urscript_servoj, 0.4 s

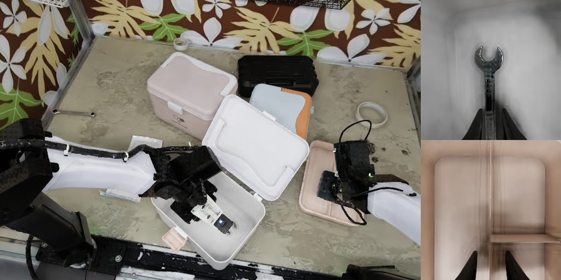R joints 10 73 27 -21 9 20, 250 -279 21, 40 -8 -91, -18 -98 1, 37. L joints -56 88 40 -20 11 65, 144 32 24, 3 -40 -92, -82 52 -25, 24. Camera -104 -12 755, 52 8 -85, 16 -99 0
servoj([0.1809, 1.2747, 0.4727, -0.3664, 0.1602, 0.3419]) # right
rq_move(157) # right
servoj([-0.9801, 1.5358, 0.6958, -0.3455, 0.1882, 1.1362]) # left
rq_move(192) # left

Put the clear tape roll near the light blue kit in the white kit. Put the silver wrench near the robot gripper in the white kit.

servoj([0.1312, 1.2626, 0.7253, -0.6482, 0.1776, 0.3842]) # right
rq_move(156) # right
servoj([-0.9772, 1.3666, 1.0297, -0.8270, 0.1927, 1.1221]) # left
